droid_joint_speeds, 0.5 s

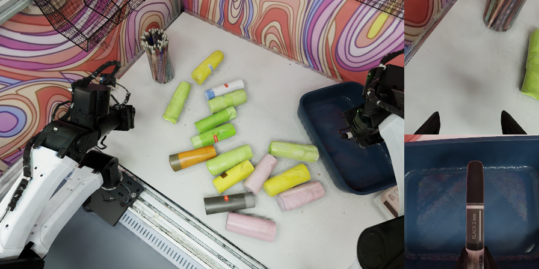R joints 16 123 109 -58 24 54, 487 -240 135, 39 -30 -87, -66 -75 -4, 17. L joints 14 26 23 -45 -11 -11, 179 378 115, 60 33 -73, 49 -87 1, 59. Camera 42 -5 699, 32 22 -92, 55 -84 -1

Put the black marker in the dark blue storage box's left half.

[0.00, 0.37, 0.04, 0.45, -0.02, -0.06, 1.00, 0.00, 0.00, 0.00, 0.00, 0.00, 0.00, 0.34]
